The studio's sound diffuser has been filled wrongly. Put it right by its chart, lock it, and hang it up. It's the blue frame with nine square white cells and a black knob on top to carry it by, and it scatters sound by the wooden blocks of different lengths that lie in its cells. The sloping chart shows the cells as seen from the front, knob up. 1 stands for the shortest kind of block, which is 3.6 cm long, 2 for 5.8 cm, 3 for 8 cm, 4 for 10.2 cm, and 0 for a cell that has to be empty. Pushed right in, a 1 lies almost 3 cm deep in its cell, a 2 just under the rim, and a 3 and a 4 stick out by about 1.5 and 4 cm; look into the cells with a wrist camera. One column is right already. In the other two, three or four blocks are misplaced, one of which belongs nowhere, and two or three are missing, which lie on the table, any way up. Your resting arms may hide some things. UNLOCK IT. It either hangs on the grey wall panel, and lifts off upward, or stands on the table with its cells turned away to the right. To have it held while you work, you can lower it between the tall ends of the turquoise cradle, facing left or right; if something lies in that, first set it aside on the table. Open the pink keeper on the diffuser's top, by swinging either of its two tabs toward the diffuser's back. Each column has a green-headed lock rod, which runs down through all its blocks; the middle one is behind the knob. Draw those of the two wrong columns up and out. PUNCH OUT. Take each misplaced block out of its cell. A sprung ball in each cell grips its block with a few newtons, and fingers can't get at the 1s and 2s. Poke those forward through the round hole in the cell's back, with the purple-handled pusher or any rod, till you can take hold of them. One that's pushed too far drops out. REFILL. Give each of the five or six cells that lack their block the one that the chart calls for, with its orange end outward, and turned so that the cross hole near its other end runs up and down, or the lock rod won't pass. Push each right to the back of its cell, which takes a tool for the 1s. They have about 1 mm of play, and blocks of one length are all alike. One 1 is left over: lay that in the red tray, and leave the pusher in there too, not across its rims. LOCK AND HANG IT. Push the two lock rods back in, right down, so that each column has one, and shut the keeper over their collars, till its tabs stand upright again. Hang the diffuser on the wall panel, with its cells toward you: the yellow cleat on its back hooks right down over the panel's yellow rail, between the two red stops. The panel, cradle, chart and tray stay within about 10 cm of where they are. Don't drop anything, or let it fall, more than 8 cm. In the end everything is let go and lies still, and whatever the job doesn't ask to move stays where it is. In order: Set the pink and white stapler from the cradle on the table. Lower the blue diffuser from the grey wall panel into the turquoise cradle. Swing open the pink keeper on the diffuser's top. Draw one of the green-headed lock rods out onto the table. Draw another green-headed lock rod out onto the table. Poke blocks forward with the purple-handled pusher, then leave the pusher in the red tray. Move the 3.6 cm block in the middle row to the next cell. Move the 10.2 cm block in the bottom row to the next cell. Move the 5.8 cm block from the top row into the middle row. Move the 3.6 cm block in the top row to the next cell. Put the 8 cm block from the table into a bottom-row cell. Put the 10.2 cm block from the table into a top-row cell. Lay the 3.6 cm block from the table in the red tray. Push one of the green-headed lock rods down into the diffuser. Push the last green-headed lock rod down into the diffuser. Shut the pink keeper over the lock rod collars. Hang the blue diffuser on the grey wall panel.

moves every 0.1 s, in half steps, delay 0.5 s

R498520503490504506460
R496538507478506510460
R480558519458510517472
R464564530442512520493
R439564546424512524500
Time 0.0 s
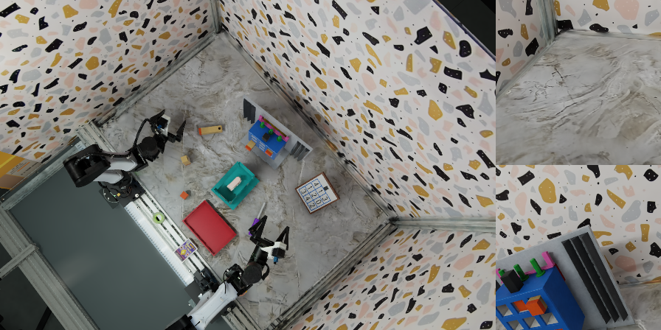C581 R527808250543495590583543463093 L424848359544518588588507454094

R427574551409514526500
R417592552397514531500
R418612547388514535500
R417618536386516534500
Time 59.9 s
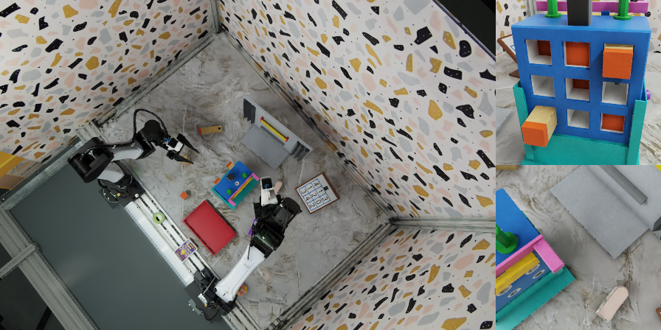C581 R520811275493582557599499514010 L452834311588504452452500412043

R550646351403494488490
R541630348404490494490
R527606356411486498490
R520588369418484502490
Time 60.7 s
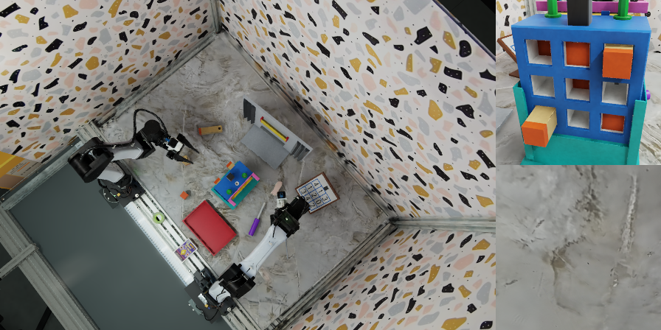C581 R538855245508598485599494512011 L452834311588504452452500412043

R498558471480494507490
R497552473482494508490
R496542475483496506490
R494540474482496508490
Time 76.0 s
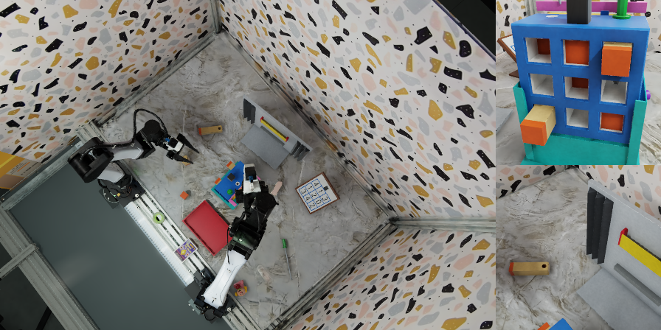C581 R502780289486552584599503515010 L452834311588504452452500412043

R528646375425506494491
R530646374425506494491
R532644375425506494491
R533638374425506494491
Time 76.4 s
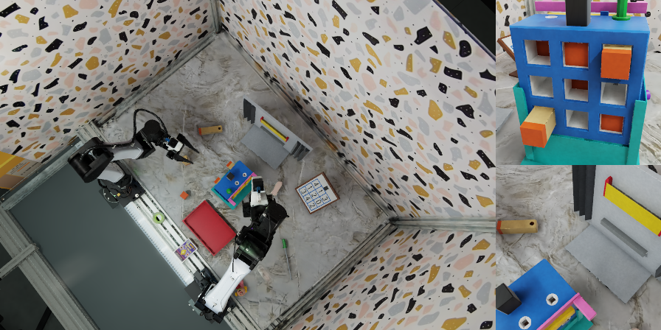C581 R508789275491568573599501511010 L452834311588504452452500412043

R535634375426506492491
R535632375426506492491
R537634376425508494491
R540634378425508494490
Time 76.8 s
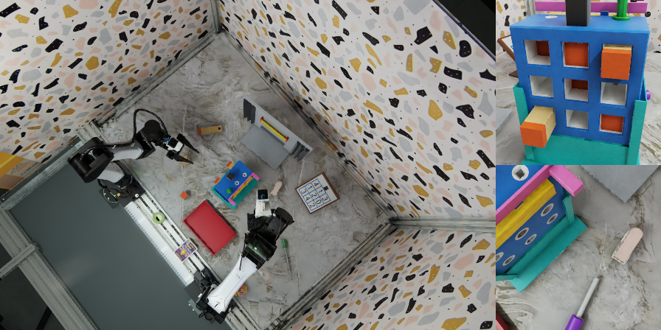C581 R513812258495590543600504505010 L452834311588504452452500412043

R541634385427508495491
R538634390429506496491
R530618404436506498491
R524600414445506499491
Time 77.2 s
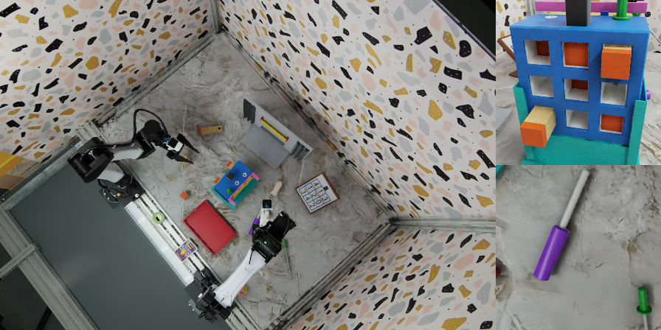C581 R518834241498600508600502500010 L452834311588504452452500412043

R520582438459504499491
R511572453469504501491
R503564470480502502491
R497558477485502505491
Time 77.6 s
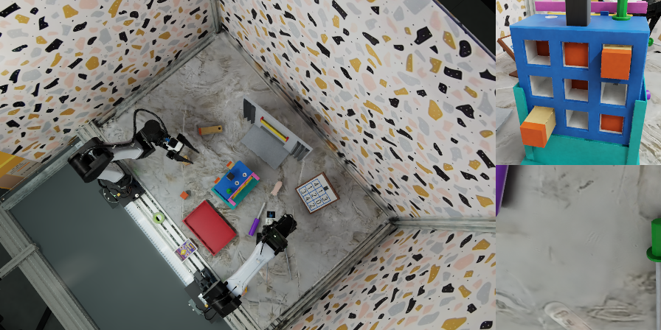C581 R522854225499597475600500495010 L452834311588504452452500412043

R495548481488502505491
R494540483487502506490
R490532481489502507491
R490530481489502507491
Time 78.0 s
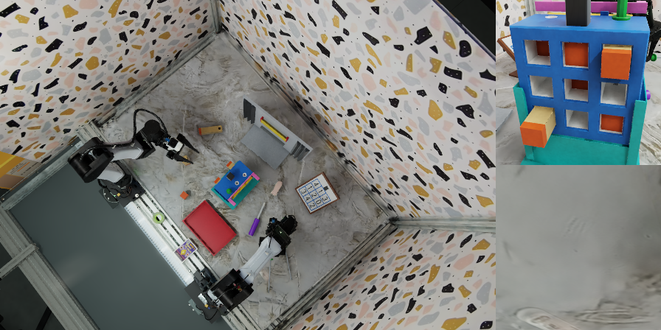C581 R525866219499592461600498494010 L452834311588504452452500412043

R488526477488500509491
R486522476488500509490
R485520478488502509490
R486518480490502510491
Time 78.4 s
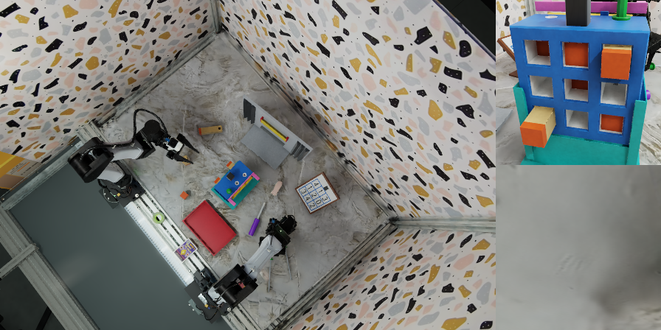C581 R526872219500592461600497494010 L452834311588504452452500412043

R487516483490502510491
R487516483490502510490
R486514485490502510490
R486514485491502511490
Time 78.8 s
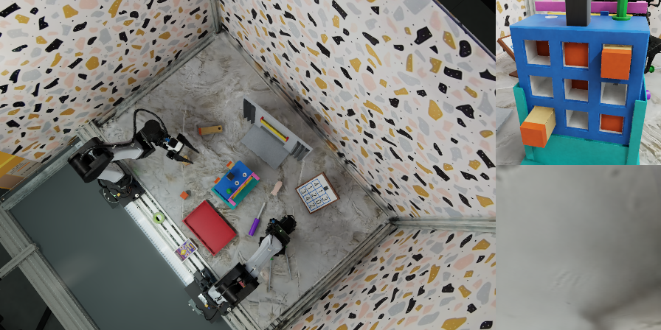C581 R526873218501592460600497494010 L452834311588504452452500412043

R486510488492502509491
R489506491496502507490
R491502495
R492500498
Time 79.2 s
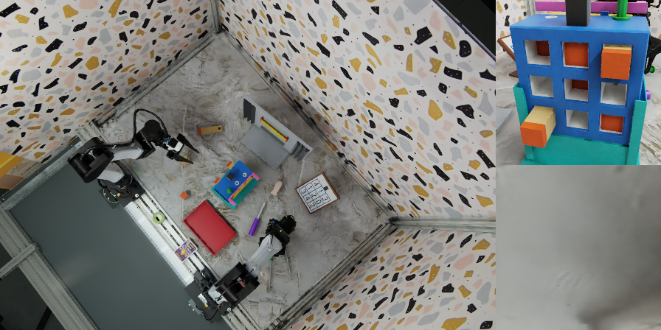C581 R526874218501591459600497494010 L452834311588504452452500412043

R492500498
R492500498
R494500499
R497500498
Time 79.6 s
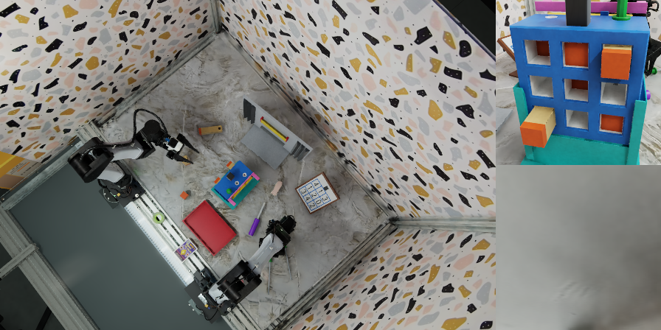C581 R525875216498590456600499494010 L452834311588504452452500412043

hold
hold
hold
R500500500500500500525
R500500500500500500524
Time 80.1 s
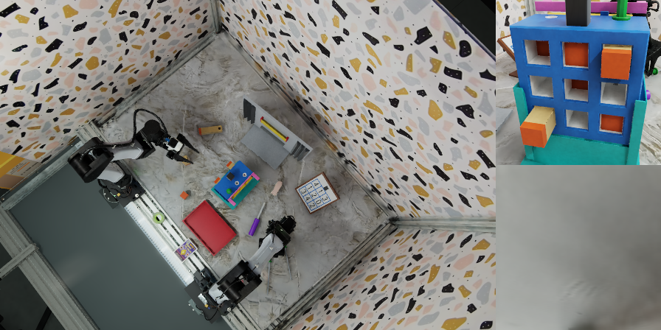C581 R524875216497590456600500493010 L452834311588504452452500412043

R500500500500500500519
hold
R504498498
R504498498
R497482494497498501500
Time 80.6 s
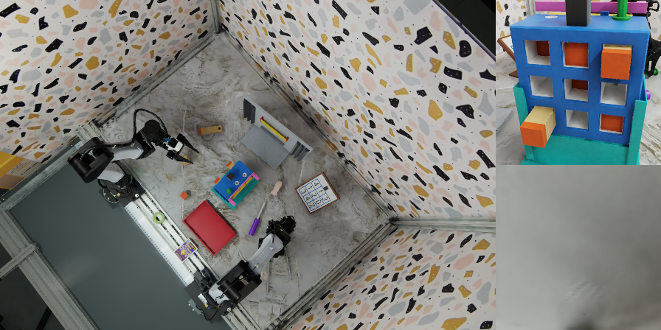C581 R524875216496590456600501493032 L452834311588504452452500412043

R492466491494498503500
R492434491495498504500
R496404495
R503398511510500494511
R502404517517502491511
R497432530532506488506
R494456543545508486500
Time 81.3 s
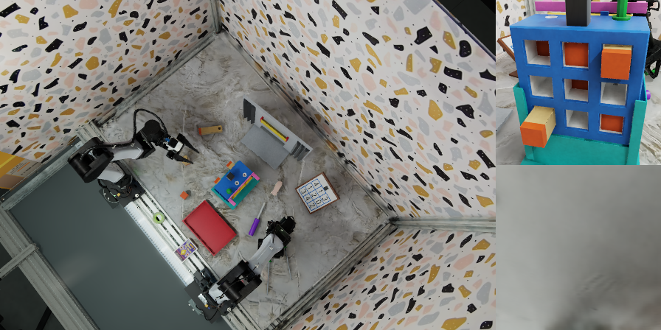C581 R522874215493588454600504493032 L452834311588504452452500412043

R485470563568514481500
R479478578588518475500
R476476590605522470500
R480470604614524466500
